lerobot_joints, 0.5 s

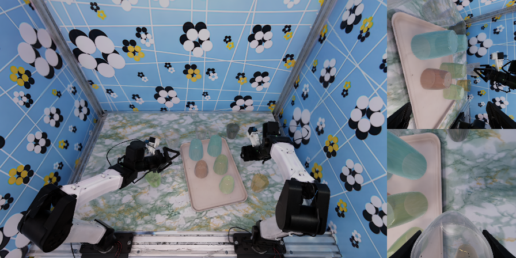R joints -7 86 64 -47 -14 -15, 341 -307 129, 37 19 -91, 19 -97 -13, 71. L joints -27 80 38 14 31 -60, 308 50 158, 43 -80 -41, -2 -46 89, 91. Camera -112 -50 876, 63 1 -77, 0 -100 -1
{"right_j1.pos": -7.2, "right_j2.pos": 86.4, "right_j3.pos": 64.3, "right_j4.pos": -47.2, "right_j5.pos": -13.8, "right_j6.pos": -14.6, "right_grip.pos": 78, "left_j1.pos": -27.0, "left_j2.pos": 80.3, "left_j3.pos": 38.0, "left_j4.pos": 14.3, "left_j5.pos": 31.2, "left_j6.pos": -60.5, "left_grip.pos": 100}

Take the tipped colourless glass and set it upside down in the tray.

{"right_j1.pos": -10.7, "right_j2.pos": 87.2, "right_j3.pos": 77.5, "right_j4.pos": -64.1, "right_j5.pos": -31.5, "right_j6.pos": -10.4, "right_grip.pos": 33, "left_j1.pos": -20.9, "left_j2.pos": 78.0, "left_j3.pos": 29.1, "left_j4.pos": 42.5, "left_j5.pos": 40.3, "left_j6.pos": -80.4, "left_grip.pos": 100}
